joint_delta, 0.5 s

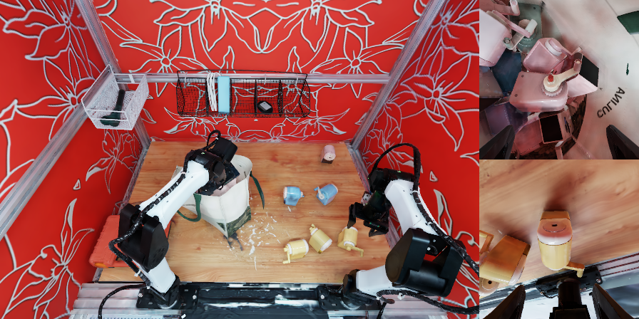R joints -17 83 68 -85 -1 7, 188 -357 138, -17 7 -98, -40 -92 0, 66. L joints -27 96 89 -61 -9 -62, 350 136 191, 40 -4 -92, 53 -81 26, 91. Camera -135 67 880, 65 0 -76, 0 -100 0

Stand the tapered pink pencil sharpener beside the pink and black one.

R500500500500500500501 L508467396601477542501
